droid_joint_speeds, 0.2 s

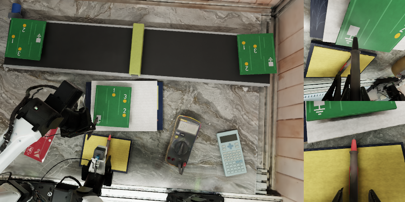R joints 85 115 73 -49 41 94, 142 29 44, 64 -9 -77, -15 -99 -1, 32. L joints -31 101 78 -64 26 -55, 244 69 123, -18 -40 -90, 41 -86 30, 12. Camera 252 -144 981, 11 2 -99, 7 -100 -1

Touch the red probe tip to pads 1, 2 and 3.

[0.00, 0.07, 0.00, 0.01, 0.01, -0.01, 0.65, 0.00, 0.00, 0.00, 0.00, 0.00, 0.00, 1.00]
